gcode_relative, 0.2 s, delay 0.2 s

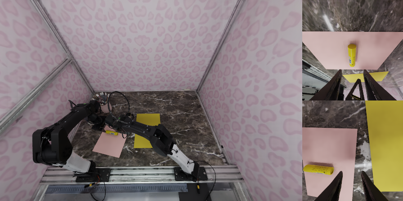R 273 126 67, 31 5 -95, -16 -98 -10, 40. L 279 276 87, -6 -24 -97, 98 -22 0, 48. Camera -47 -60 802, 64 0 -77, -1 -100 0

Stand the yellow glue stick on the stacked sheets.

T1 G91 G1 X-5.1 Y2.6 Z0.5 A0.3 B0.5 C-0.4 S40.3
T2 G91 G1 X0.0 Y0.0 Z0.0 A0.0 B0.0 C0.0 S48.8
